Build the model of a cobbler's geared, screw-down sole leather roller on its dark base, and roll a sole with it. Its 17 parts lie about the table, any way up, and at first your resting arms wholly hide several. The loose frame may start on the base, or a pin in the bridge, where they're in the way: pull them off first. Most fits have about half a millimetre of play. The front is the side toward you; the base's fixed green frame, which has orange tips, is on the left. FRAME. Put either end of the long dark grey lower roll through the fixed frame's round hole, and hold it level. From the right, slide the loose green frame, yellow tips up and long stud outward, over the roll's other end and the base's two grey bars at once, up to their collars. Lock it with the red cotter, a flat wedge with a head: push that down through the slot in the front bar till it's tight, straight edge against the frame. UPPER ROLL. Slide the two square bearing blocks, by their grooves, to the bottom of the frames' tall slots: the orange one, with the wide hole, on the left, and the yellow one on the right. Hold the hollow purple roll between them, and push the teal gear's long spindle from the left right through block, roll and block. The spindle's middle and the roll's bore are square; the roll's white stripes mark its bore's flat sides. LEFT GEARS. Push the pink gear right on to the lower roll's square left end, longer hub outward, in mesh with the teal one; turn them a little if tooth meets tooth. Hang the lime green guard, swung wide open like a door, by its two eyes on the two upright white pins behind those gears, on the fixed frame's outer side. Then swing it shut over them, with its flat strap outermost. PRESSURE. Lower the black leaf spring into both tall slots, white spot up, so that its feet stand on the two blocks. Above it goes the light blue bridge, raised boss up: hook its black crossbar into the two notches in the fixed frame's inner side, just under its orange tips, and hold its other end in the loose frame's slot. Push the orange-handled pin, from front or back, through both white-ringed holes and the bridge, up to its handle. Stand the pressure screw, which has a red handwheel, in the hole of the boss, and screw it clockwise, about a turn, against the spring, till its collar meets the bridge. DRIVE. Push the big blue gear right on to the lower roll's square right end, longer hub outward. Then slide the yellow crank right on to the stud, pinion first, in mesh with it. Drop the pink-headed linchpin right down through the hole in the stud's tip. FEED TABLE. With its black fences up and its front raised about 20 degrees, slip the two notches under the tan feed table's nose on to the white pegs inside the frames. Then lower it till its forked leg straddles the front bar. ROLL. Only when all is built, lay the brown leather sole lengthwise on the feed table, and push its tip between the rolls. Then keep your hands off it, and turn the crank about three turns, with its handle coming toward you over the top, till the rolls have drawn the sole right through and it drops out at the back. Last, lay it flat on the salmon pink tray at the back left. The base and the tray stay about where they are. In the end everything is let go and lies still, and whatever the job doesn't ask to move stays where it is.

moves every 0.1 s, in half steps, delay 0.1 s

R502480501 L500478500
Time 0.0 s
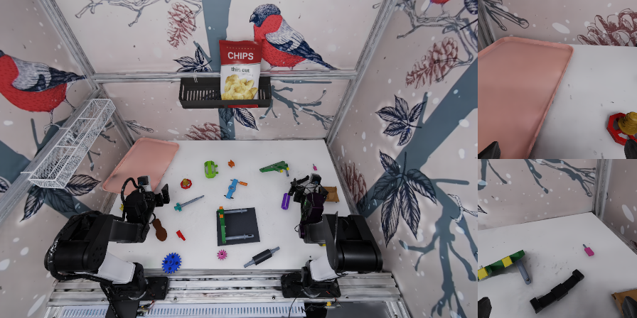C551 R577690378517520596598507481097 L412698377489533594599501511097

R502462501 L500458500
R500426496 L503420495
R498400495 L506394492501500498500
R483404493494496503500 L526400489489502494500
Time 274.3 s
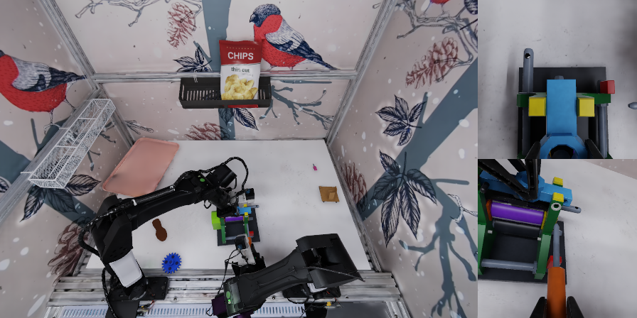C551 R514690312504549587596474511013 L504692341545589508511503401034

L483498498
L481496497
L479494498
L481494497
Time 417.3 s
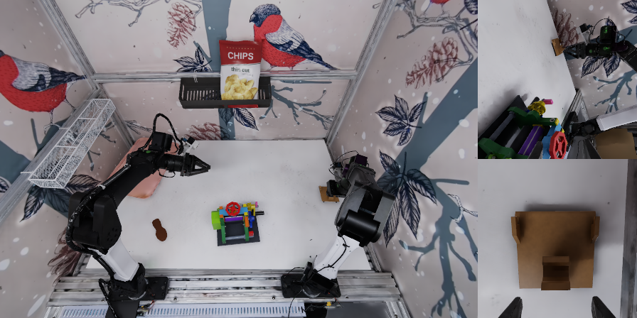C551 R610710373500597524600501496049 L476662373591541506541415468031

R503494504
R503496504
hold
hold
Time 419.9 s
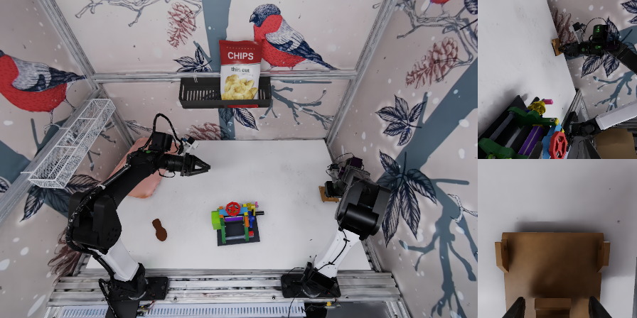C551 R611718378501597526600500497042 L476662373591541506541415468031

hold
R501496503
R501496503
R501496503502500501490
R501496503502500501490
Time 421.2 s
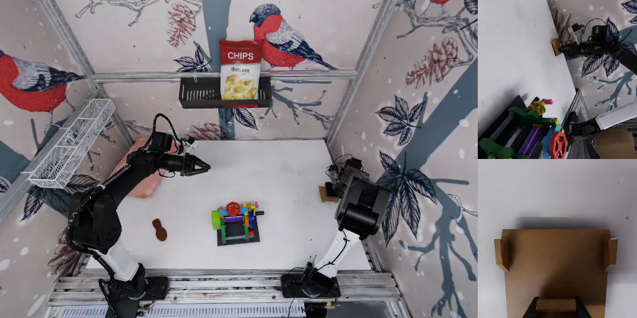C551 R610718377500597525600501497022 L476662373591541506541415468031

R502496501501500498479
R502496501
R502496501
R502496501
R502496501
R502496501
R502496501
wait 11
R499472502
R499442502
R462414516513504509490
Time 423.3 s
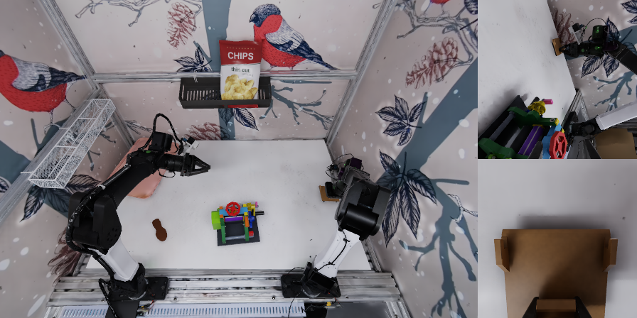C551 R610717377500597526600500497022 L476662373591541506541415468031

R426396529525508518490
R379400531532512530490 L505514498503492506509
R354412529534512543490 L512528495505482512509
R343426514531512553490 L517542493511466517515
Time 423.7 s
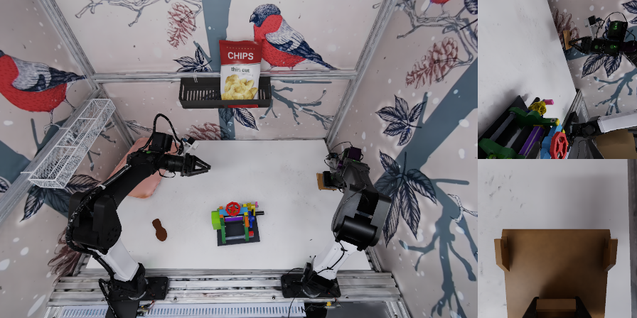C551 R600699383498592540600504496022 L477664372590542507542415468036

R345430511529512556490 L517538498519452519511
R347424503529510561490 L511518510528434510513
R347418498528506562490 L504502522534422500508
R347418489524502567490 L504480522534414482514
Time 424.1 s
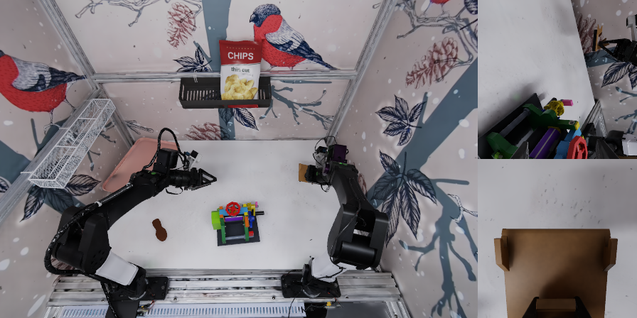C551 R576686383479581554596528495022 L480674365583551524556421474054

R346420484520498569490 L504460522537410468510
R342426478514492573490 L509436509533412450520
R343430471511486574490 L507418499532414435515
R341432468504480574490 L503406481525420423523
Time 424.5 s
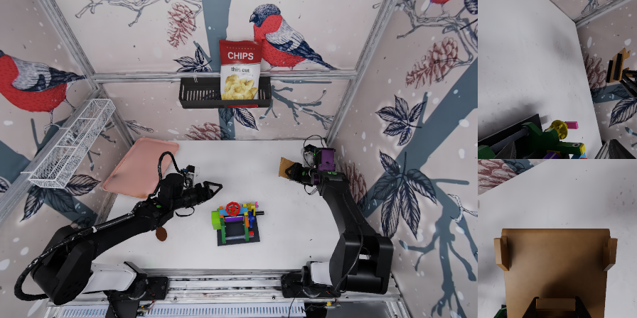C551 R552673379455565562583556502022 L485677360573541554557420484076

R340434465501476575490 L496402469519426413516
R336440463494470576490 L480404456511432406509
R334446462490466574490 L466410448505436401500
R334458462485460571490 L451422456499444404500
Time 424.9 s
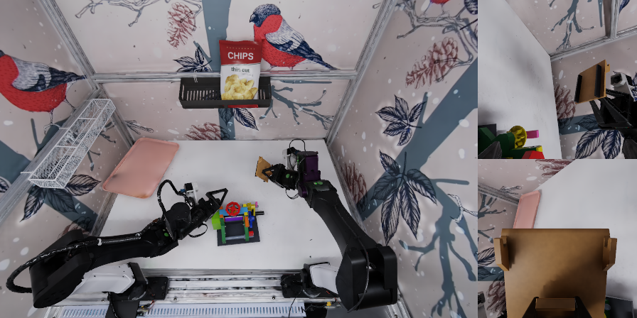C551 R526665371428545553559580511022 L490671349565516574533406491095

R334466462482456568490 L444434466493450410500
R352480458479458557490 L452448506493460431500
R371484452478460550490 L466464539494468452500
R404480454484466539490 L479480541497478471500
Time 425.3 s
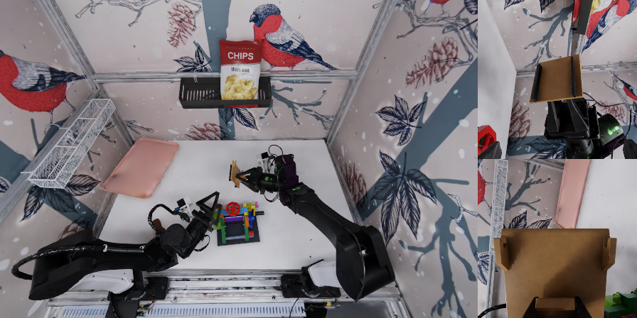C551 R500663364409526532530595510022 L487663342554496584500400496095

R427480462489472533490 L485478528500486479500
R459488479493482521490 L489476512501492485500
R479496489498490512490 L491480509502494488500
R492500498501494507490 L491482509501494489500
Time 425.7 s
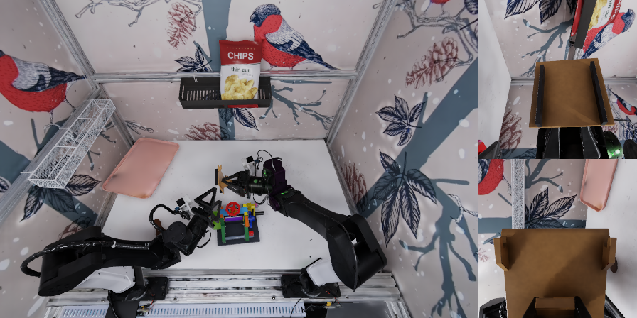C551 R489660358403514519515599506022 L486663346549494587494400497095

R496506500 L491482509501494489500
R496510500 L494486508502494492500
R496514500 L495490504500496496500
R497514501 L498496504
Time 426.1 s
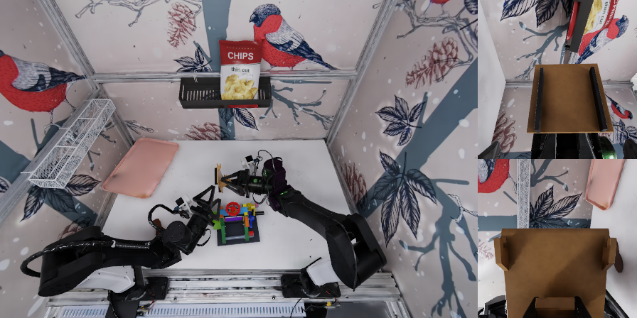C551 R488659357402511518513599507022 L485660347547492588490401496095

R499510502
hold
L501504498
L501506498
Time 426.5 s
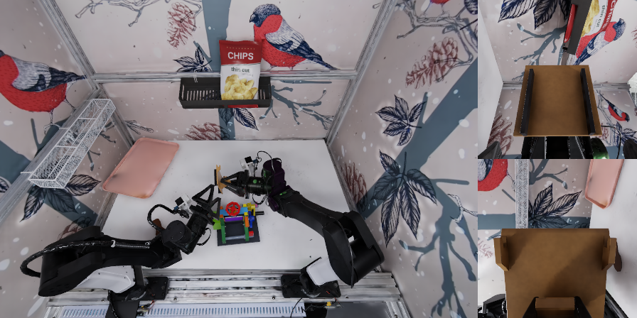C551 R488661357402511516512599507022 L484660347546491588489401496095

L501506498
hold
hold
hold
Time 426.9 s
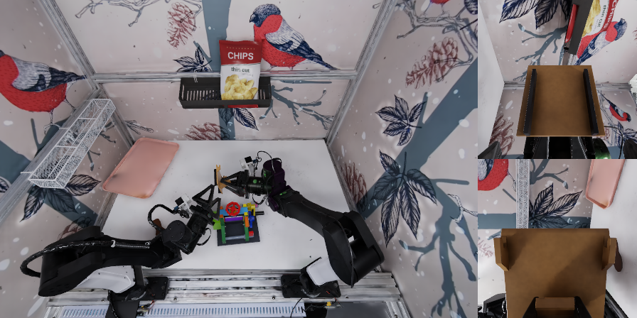C551 R488661357402511516512599507022 L484660347546492588489401496095

hold
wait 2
L503496511
L507496522503498499500
L507494529
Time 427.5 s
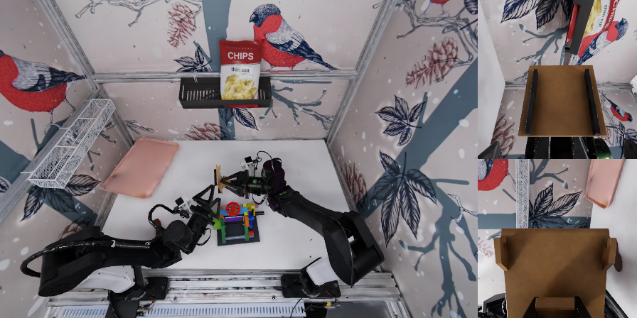C551 R488661357402511516512599507022 L484660348545492589490401496095

L513496527
L514494521
L516492517
L517494516
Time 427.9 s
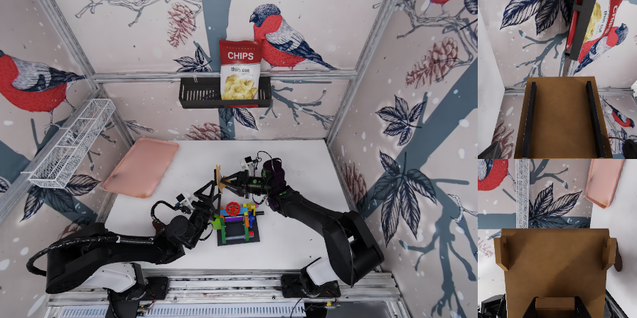C551 R488661357402511516512599507022 L484660352543492590490401496095

L517494516
L516494517
L513496514
L511500508
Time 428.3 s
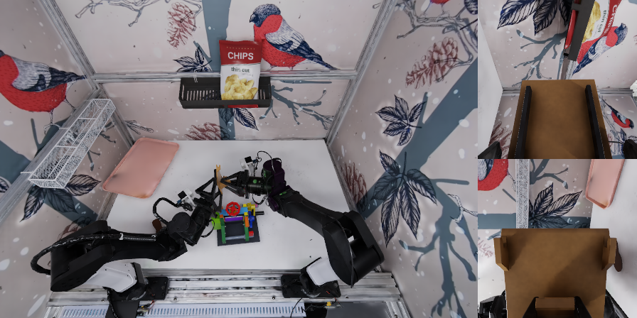C551 R488661357402511516512599507022 L486659354543491590490401495095

L512504504
L510502503
L510502503
L508500502
